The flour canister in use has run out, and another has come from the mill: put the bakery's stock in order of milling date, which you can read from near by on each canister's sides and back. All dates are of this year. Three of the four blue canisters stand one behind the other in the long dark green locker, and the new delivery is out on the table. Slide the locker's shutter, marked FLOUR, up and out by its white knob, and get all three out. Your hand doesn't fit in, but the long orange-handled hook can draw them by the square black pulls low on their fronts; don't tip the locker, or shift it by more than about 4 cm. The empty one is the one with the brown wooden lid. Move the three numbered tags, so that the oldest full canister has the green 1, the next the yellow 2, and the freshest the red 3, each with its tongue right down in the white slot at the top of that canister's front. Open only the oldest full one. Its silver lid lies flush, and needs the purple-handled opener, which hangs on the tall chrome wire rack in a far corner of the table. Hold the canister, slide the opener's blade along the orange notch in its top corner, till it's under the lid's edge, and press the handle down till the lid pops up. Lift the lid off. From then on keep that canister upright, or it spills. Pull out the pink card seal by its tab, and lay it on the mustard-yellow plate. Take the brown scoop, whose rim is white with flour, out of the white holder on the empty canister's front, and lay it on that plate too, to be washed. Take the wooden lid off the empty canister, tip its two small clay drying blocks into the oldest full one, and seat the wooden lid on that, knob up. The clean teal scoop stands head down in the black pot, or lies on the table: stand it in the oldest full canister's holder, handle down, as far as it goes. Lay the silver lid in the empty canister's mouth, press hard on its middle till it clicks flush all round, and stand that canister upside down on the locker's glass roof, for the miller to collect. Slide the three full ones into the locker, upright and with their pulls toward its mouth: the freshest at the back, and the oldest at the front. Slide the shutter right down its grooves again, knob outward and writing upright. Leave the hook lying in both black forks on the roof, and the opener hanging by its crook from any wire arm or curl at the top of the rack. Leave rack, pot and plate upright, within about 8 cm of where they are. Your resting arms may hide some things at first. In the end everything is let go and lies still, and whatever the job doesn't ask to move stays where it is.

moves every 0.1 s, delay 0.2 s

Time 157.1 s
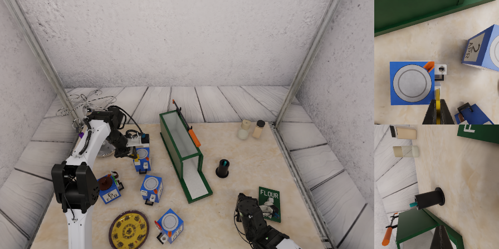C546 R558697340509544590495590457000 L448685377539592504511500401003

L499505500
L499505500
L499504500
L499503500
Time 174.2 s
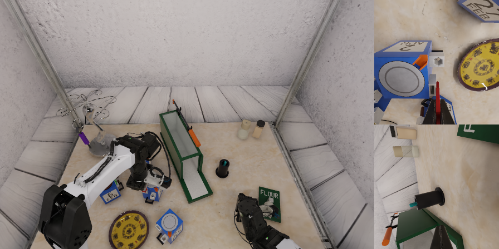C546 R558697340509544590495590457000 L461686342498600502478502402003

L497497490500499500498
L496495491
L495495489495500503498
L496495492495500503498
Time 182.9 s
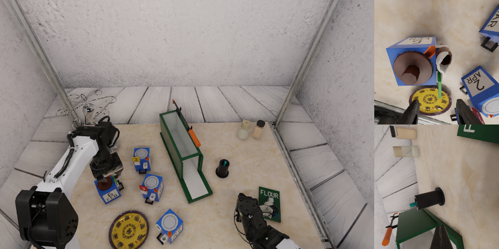C546 R558697340509544590495590457000 L431681350500600497584502555045

L501497504
L500497504
L500497503
L500498502
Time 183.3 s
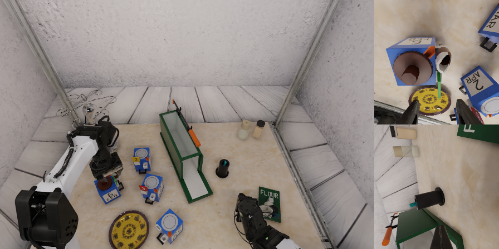C546 R558697340509544590495590457000 L431680350500600498584501555045

hold
hold
hold
hold
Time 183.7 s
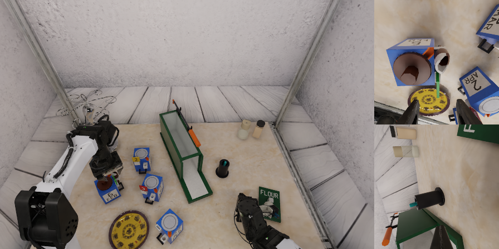C546 R558697340509544590495590457000 L431680351500600498583501555045

L500504502501500500477
L501509503501500501477
L501515504502500501487
L501521503
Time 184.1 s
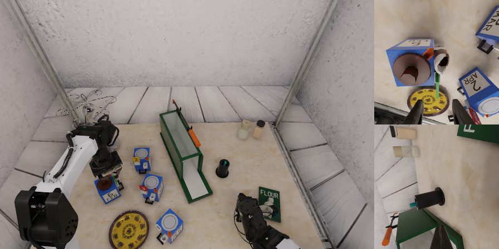C546 R558697340509544590495590457000 L431680352500600500583500556023

L501523501
L501521502501501501500
L500519498499501501500
L500517493497501501500
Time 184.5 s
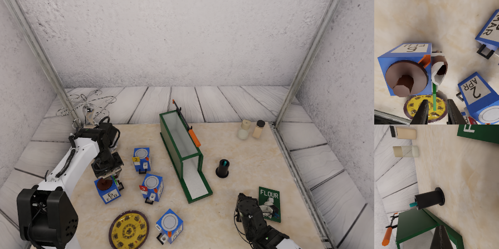C546 R558697340509544590495590457000 L431685353500600501583499556022

L500512493497501501500
L500509493
L500507494
L500506494
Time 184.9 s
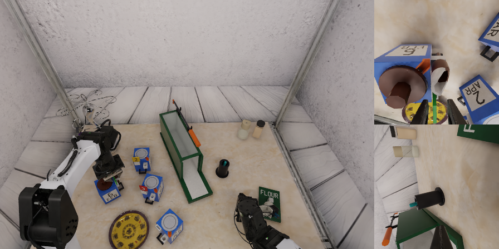C546 R558697340509544590495590457000 L431688353500600501583499556022

L500506494
L500506494
L500505495
L500503497
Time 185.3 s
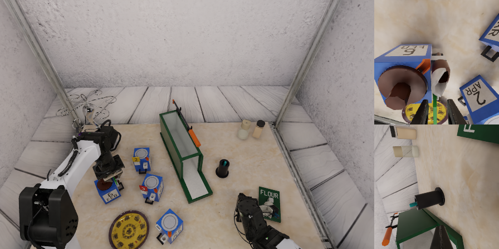C546 R558697340509544590495590457000 L431688352500600500583500556022

L500502498
hold
hold
hold
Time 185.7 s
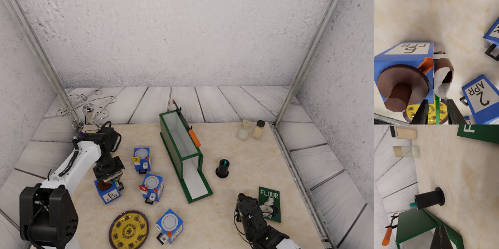C546 R558697340509544590495590457000 L431689351500600498583501556022

hold
L499499501501500501478
L499499501501500500478
L499499500500500500493
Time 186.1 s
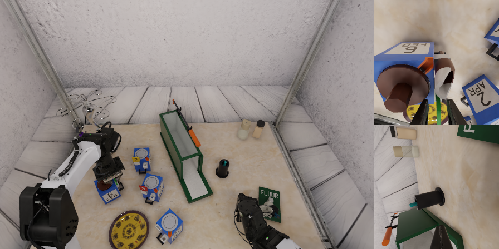C546 R558697340509544590495590457000 L431689351500600498583501556007

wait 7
L501496500
L501493501
L501486497498500501498
L500479493496500501498
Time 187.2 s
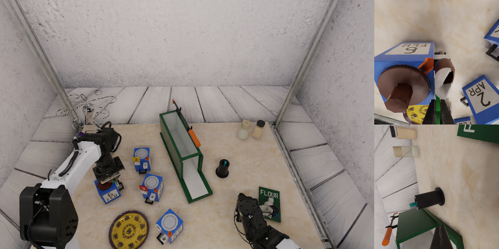C546 R558697340509544590495590457000 L431689351500600499583501556003

L499476497499500501498
L499477501501500500498
L499485501
L500490501
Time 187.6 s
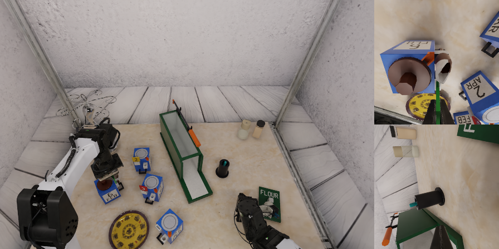C546 R558697340509544590495590457000 L431683351499600499583501556003

L500495500
L500496501
L500496502
L501496502
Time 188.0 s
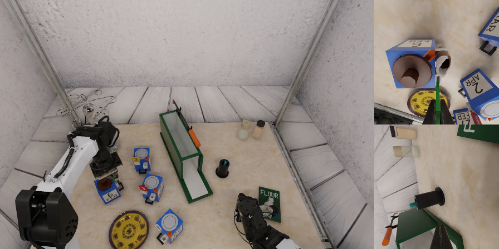C546 R558697340509544590495590457000 L431681351499600498583502556003

L501497502
L501498501
hold
hold
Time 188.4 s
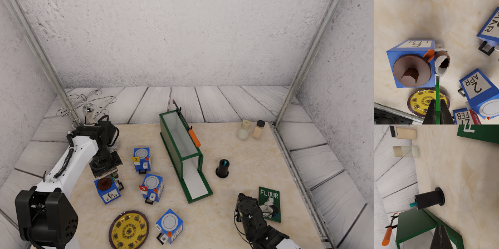C546 R558697340509544590495590457000 L431680351499600499583501556003

hold
hold
L501495498499501500498
L501489495498502500498
L508490490499516500498
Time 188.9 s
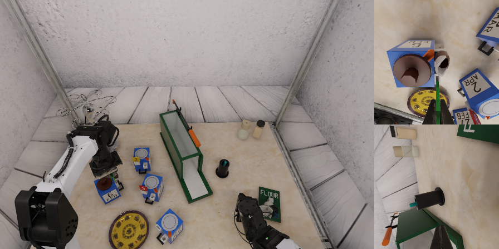C546 R558697340509544590495590457000 L431680351499600499583501556003

L514495485499530501498
L522499479499546501498
L526499474501556501498
L526499471501559501498
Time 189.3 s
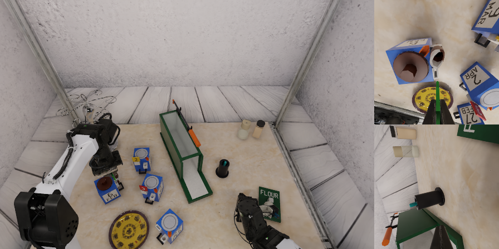C546 R558697340509544590495590457000 L435678349499600499593502537003

L526499470501559501498
L527500473501558500498
L527501473501557500498
L526502473501557500498
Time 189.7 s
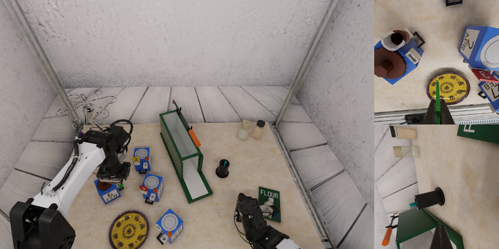C546 R558697340509544590495590457000 L444676340498600500598502480003

L527502473501557500498
L527502473501557500498
L527502473501557500498
L527502473501557500498
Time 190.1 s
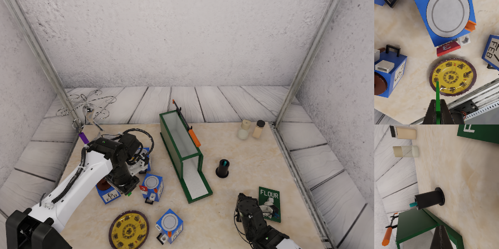C546 R558697340509544590495590457000 L453676332498600502571503430003

L527502473501556500498
L526502473500556499498
L526503472500556500498
L525503472500556500498
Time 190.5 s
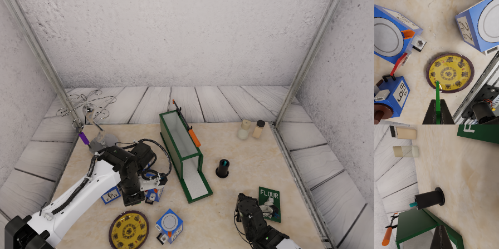C546 R558697340509544590495590457000 L462676324499600503522504403003

L526502471500556500498
L525502472500555500498
L524502472500555500498
L520503475500546500498
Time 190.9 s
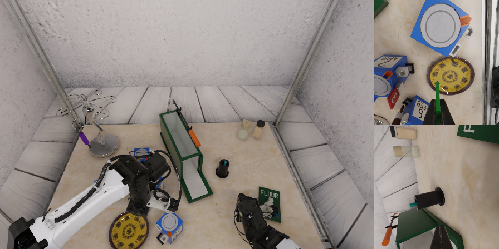C546 R558697340509544590495590457000 L471676316500600504467504406003

L517505479499538500498
L513510489500523498498
L511515496501512497498
L505518497499503498498
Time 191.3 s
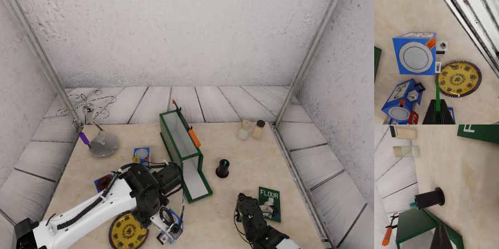C546 R558697340509544590495590457000 L478676310502600504432504427003

L501516495498498500498
L501511495498497500498
L501508495
L501506496
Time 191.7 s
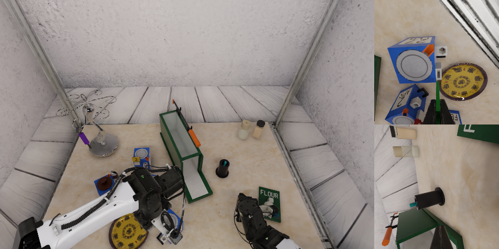C546 R558697340509544590495590457000 L478680310502600504430504429003

L501506496
L500506495
L500506495
L501505496
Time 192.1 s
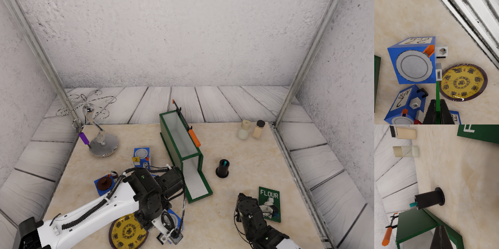C546 R558697340509544590495590457000 L478680310502600504431504428003

L502502497
L502500498
L501500498
hold
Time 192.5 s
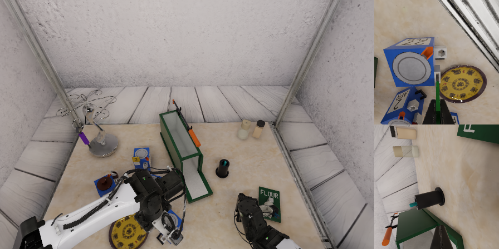C546 R558697340509544590495590457000 L478681309501600504432504427003

hold
hold
hold
hold
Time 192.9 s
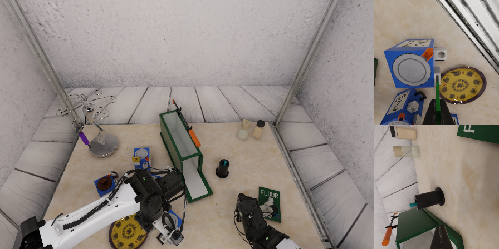C546 R558697340509544590495590457000 L479681309502600503432503427003

L500502499
L500504498499501501498
L501506499499501502498
L502506500499501502498
L502508500498501503498
L502510501498501504498
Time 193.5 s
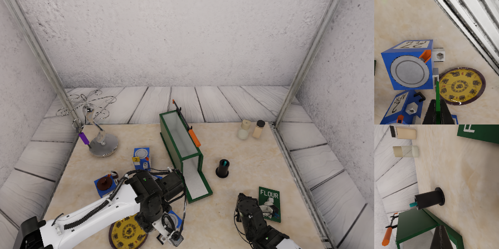C546 R558697340509544590495590457000 L478682308501600502431503428003

L502511502497501504498
L502510502498501504498
L502509502498500503498
L503508503498500503498
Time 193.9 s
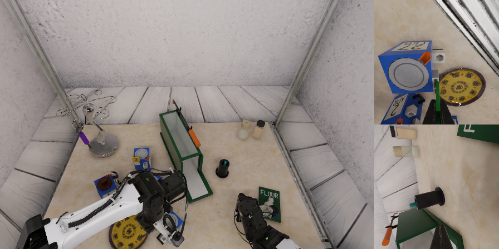C546 R558697340509544590495590457000 L479684308499600501431500428003

L502509502498501504498
L501510502497501504498
L501508501498501504498
L500506500498501503498
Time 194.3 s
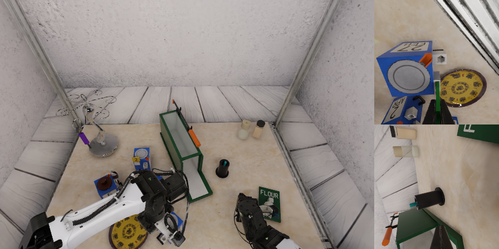C546 R558697340509544590495590457000 L479685309498600500431499428003

L500505500498500503498
L500504500
L500504500
L500504500
L500503500
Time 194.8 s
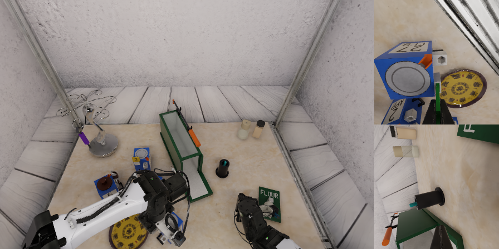C546 R558697340509544590495590457000 L479686309497600499431497428003

hold
hold
hold
hold
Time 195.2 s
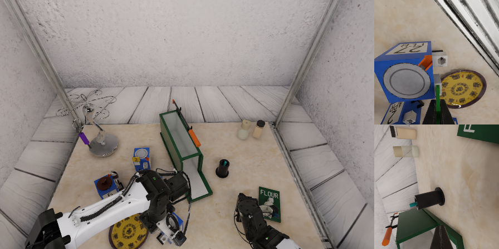C546 R558697340509544590495590457000 L479687309495600498431495428003

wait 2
L501502500502500498498
L502505501503499496498
L503508502505498493498
L504510503507498490498
L503509502506498491498
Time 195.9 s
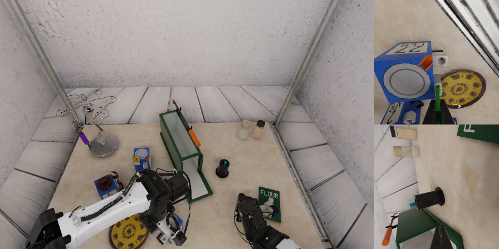C546 R558697340509544590495590457000 L479687309497600499432497427003

L502505501505498493498
L501502500503498496498
L499502499502499498498
L499502499501499498524
